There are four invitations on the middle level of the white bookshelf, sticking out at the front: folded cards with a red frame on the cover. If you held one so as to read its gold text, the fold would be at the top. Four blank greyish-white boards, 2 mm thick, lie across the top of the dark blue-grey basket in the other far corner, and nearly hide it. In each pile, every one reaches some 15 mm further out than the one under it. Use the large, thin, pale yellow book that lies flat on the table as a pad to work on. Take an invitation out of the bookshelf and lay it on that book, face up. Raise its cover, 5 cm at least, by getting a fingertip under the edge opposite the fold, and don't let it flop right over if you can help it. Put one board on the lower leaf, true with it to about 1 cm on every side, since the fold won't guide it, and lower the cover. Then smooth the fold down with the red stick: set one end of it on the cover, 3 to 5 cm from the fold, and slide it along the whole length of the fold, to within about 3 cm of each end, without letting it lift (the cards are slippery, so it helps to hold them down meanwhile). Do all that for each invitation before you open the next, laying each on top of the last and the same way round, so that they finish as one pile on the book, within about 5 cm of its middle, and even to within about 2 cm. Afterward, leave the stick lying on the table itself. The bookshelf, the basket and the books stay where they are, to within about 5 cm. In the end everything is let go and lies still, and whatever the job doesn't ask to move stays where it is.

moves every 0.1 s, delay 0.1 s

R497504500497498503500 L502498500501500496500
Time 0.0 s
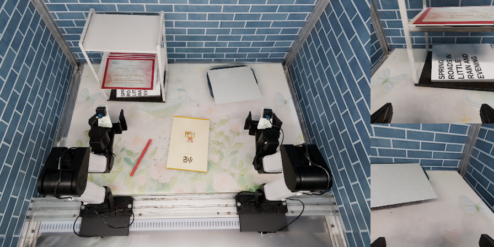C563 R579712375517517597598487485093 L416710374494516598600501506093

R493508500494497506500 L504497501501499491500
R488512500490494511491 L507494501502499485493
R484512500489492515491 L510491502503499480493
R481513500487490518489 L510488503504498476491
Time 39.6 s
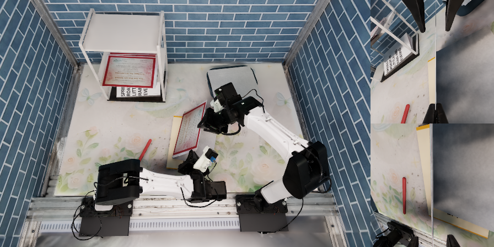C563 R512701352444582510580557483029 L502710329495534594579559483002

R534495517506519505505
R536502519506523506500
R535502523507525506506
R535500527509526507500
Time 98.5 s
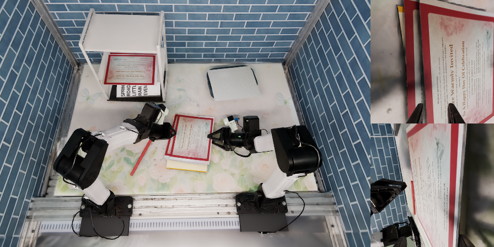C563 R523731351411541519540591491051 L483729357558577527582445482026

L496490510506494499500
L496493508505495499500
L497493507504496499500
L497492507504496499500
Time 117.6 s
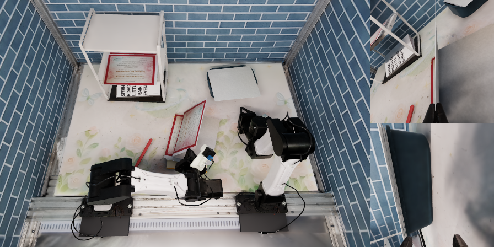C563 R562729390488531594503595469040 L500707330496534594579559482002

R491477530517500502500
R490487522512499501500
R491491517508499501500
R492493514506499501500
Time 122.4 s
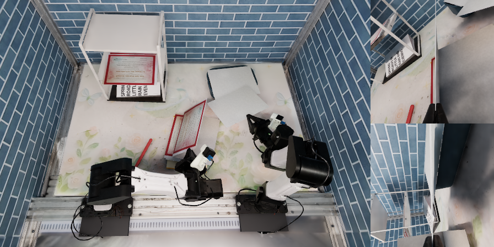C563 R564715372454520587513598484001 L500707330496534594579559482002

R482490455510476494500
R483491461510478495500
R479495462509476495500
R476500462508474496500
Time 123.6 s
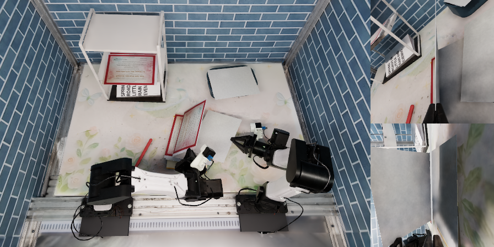C563 R544724349411523540521597491001 L500707330496534594579559482002

R483494504503488502500
R486493504504491502500
R489491505504492502500
R490491505504493502500
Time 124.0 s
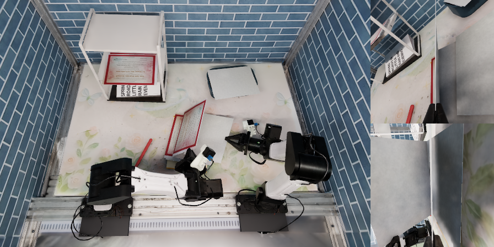C563 R539725349408524532522597490001 L500707330496534594579559482002

R492491506504494502500
R491491505505494502500
R492492505504494502500
R494491504505495502500
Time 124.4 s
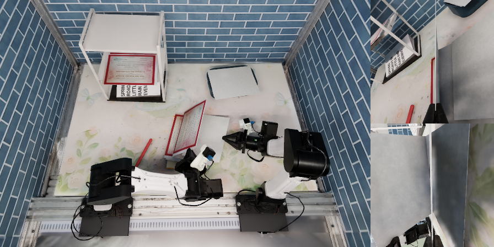C563 R536725350407524527522597489001 L500707330496534594579559482002

R497491503505497502500
R498491501505497502500
R499491501506497502500
R499491501506498502500
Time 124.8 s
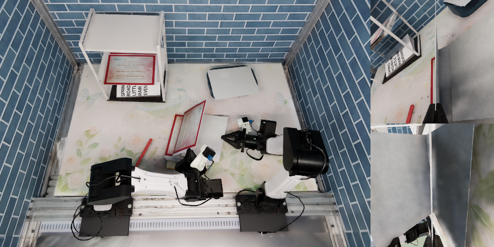C563 R536725351406524525522597489001 L500707330496534594579559482002

R499491501505498502500
R499491501505498502500
R499492501505498502500
R499493502504499501500
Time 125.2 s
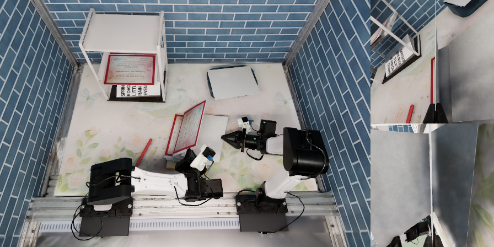C563 R535725351406523525521597490001 L500707330496534594579559482002

R500495503504499501500
R500496502
R500497502
R500499502
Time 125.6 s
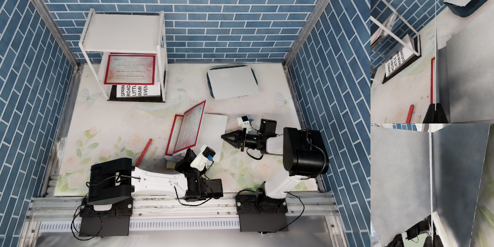C563 R535723351405521524520598493001 L500707330496534594579559482002

R500499501
hold
hold
hold
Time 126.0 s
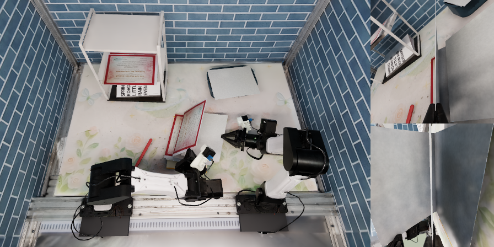C563 R535723351405521524520598494001 L500707330496534594579559482002

R495503503
R490507506499499500500
R485510507
R485515507496500499500
R487514508497502499500
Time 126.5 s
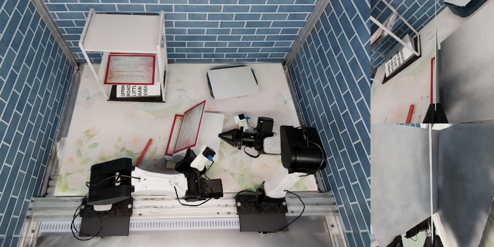C563 R530723352404519520519598497001 L500707330496534594579559482002

R489513508497503498500
R494511506497504498500
R498510504497504498500
R502510502496504498514
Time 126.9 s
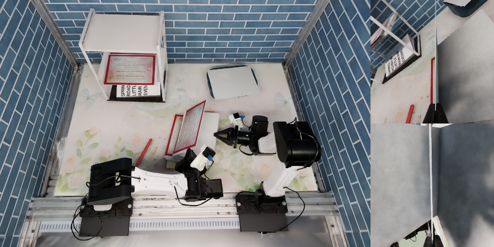C563 R527724354404519520519598498001 L500707330496534594579559482002

R502511501496504498511
R502512500496504498507
R502512500495504498500
R502511498495503498500
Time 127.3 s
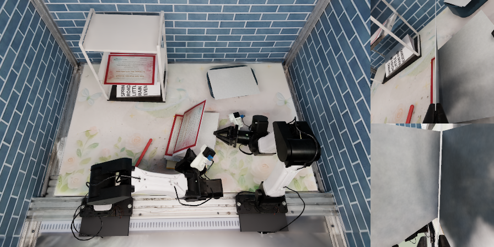C563 R527725355404520521519598498012 L500707330496534594579559482002

R502507499497502499500
R501506499497501498500
R501507498497501497500
R501508497496500497500
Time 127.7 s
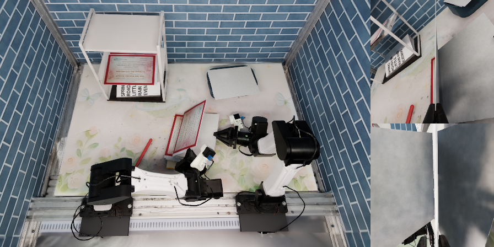C563 R528727354405522523521598494012 L500707330496534594579559482002

R501507496497500496500
R501506496498499496500
R500505497499499496500
R500502499500499495500
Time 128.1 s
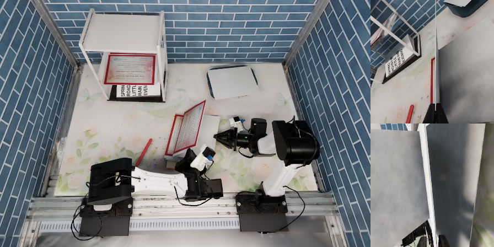C563 R528731353406527522524596487012 L500707330496534594579559482002

R500500500501499495500
R500500502502498492500
R500500503502498490500
R500500504501498488505
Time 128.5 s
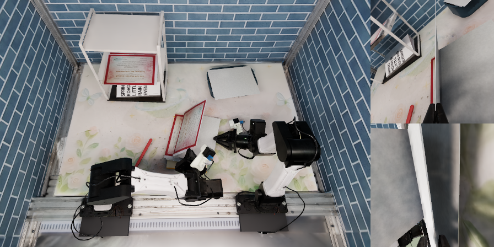C563 R528732352408532521529594485012 L500707330496534594579559482002

R501502503501498486505
R502503502500498486505
R502503501500499486500
R501500501500498489500
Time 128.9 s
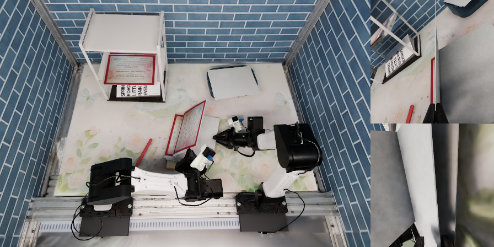C563 R528734353412544520541590485017 L500707330496534594579559482002

R500497502501498491500
R499494504503498494500
R498492505504498496500
R498492504504498497500
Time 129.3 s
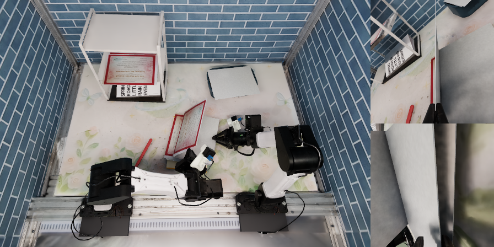C563 R528735353416551519548586484018 L500707330496534594579559482002

R498491504504498498500
R503491503504498499500
R508491502504498500500
R512491501503499500500
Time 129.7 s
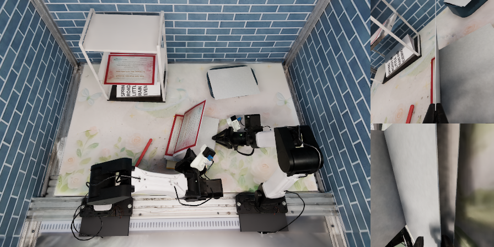C563 R528735353417552518550585485018 L500707330496534594579559482002

R515490500
R518482498503498500505
R519474497503498500505
R512456497502497496508
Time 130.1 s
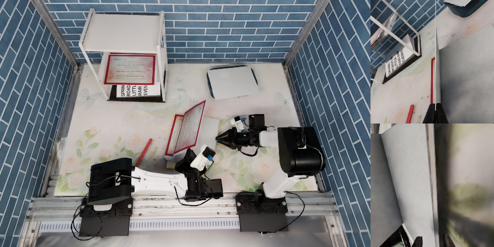C563 R533735353418554520552584484021 L500707330496534594579559482002

R504443495500496492506
R496435494497496488510
R491435490494496484507
R480445484490498482507
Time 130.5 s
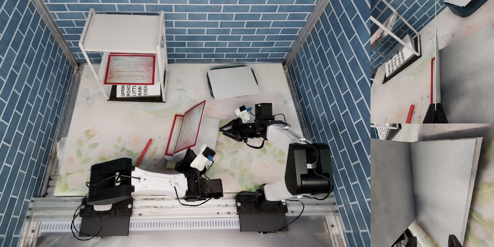C563 R533714356423560521560580492034 L500707330496534594579559482002

R472453482487501481500
R465463482487503481500
R464468486488505482500
R476479491491506485500
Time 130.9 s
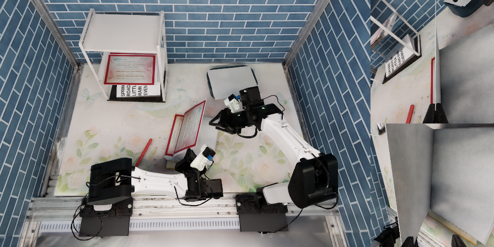C563 R521700353432572515572569491038 L500707330496534594579559482002

R489490495492507489500
R500499496493507491500
R501497497495506494500
R497493498497503496500
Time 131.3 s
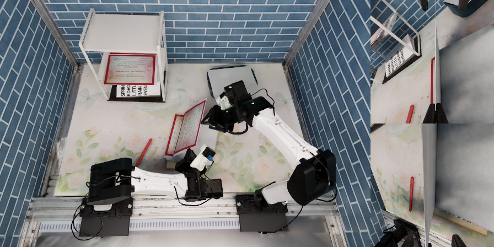C563 R515697352440579513578561485038 L500707330496534594579559482002

R495490499498502497500
R494489499499501497500
R496491498499501497500
R499492498
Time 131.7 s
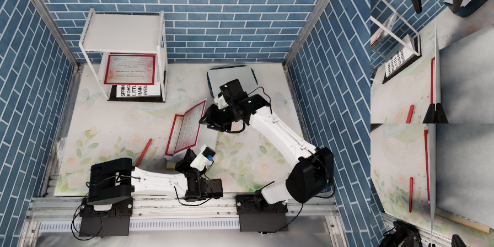C563 R513696352443581512579558483038 L500707330496534594579559482002

R501494498
R502494499
R501494499
R501494499
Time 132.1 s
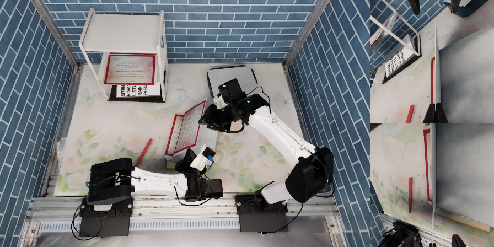C563 R513696352444582512580557482038 L500707330496534594579559482002

R500494499
R500496499
R500499499
R500500499
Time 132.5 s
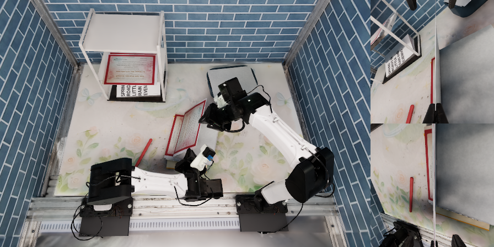C563 R513694351444582512580557482038 L500707330496534594579559482002

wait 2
R495507501
R491514502
R486521504500500500490
R485528505500501500490
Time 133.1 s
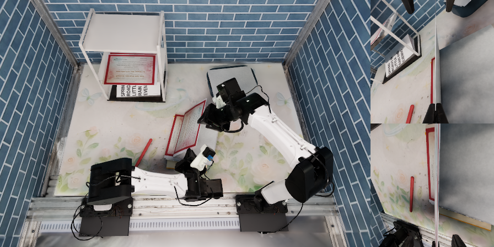C563 R511695351444582512580557482036 L500707330496534594579559482002

R490522505500501500467
R495513505501501501472
R498505505502501501491
R497503505
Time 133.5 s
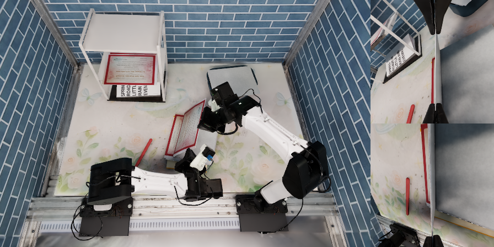C563 R509701351446583510581555481002 L500707330496534594579559482002

R497503505
R498503505
R498503505 L501500500500500500522
R498502504 L502499500500500499522
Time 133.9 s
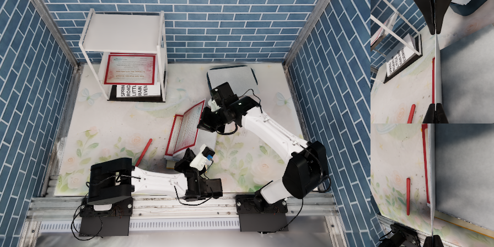C563 R508701352445582511580557481001 L499708330495534594578560482007

R499501503 L502499500500500499515
hold
R502501498
R502502497
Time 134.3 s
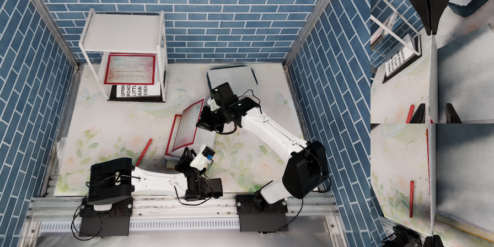C563 R507701353443581513579558482001 L500708330496534594579559482022

R502502497 L501496490
R502502497 L501492480
R502502497 L489491476497501496508
R502502497 L474493477495503493508
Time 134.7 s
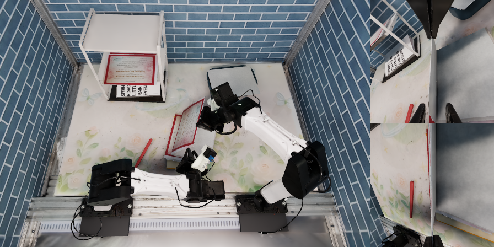C563 R507701353443581513579558482001 L502705326498534594581556481026

R502501497 L457498492492503489507
R501501498 L452498502488504484500
L465500505488504484500
R500499500500499502500 L473510510488504486500
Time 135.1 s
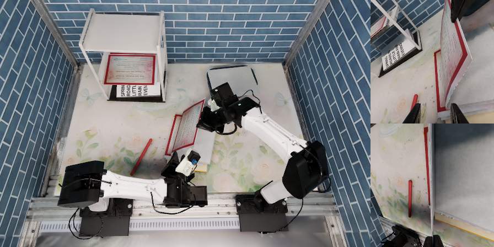C563 R508702352444582512580557481001 L486702325505540592586545476032

R499498501501499504500 L478519513488505488500
R498498502502499505500 L473526516487506488500
R497496502503499505500 L485518510490506490500
R496492504504498509500 L491517510491508489500
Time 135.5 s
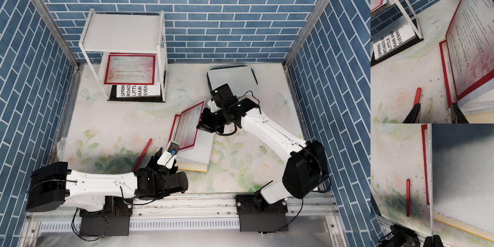C563 R508704352444582511580557482001 L474707330509547588591533473032

R496489505506498512500 L492521512490508490500
R496487505507498514500 L482528518489507490500
R495485504507498513500 L491519512491507491500
R496484505508497515500 L496519511492509490506
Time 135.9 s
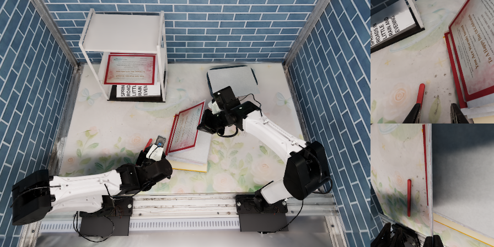C563 R508705352439578512576562483001 L465714336512554583593524471032

R498485505509497517500 L496521513492510489506
R501486505510497519500 L487527518491509489500
R499484505510497517500 L496519511494509490500
R498483505511497518500 L502516511495511489500
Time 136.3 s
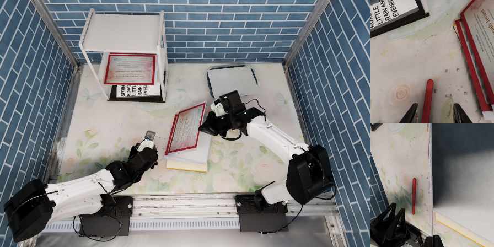C563 R510707351431571513569571485001 L457722341515560578594516470037

R499485505512497520500 L501517513495511488500
R503488505513498521500 L491522518494509488500
R504493505513498523500 L497528513495510490500
R504495506514498525500 L507527508498512490500
